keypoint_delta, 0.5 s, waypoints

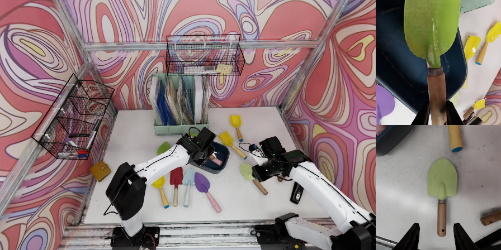R 306 750 329, -7 97 25, 91 -4 42, 43. L 77 735 423, 33 84 43, 66 -53 54, 19. Camera 872, -1 78 63, 100 2 0

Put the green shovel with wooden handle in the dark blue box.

R520515477495501492504504493 L554500490455515503479498509
